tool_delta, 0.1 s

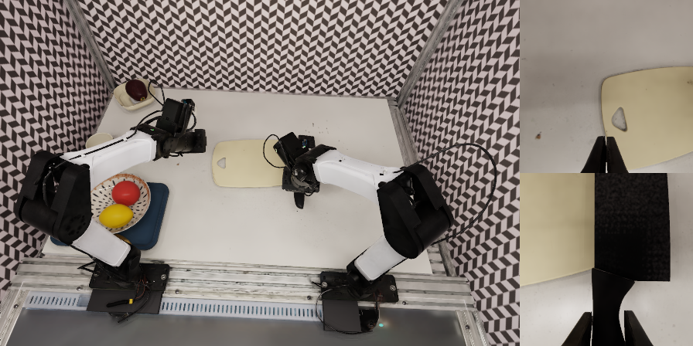R 138 772 464, 7 93 36, 99 -3 -11, 27. L -163 714 575, 25 76 60, 97 -22 -13, 0. Camera 844, 2 84 55, 100 -3 0

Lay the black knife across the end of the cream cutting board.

R519467504509506488473
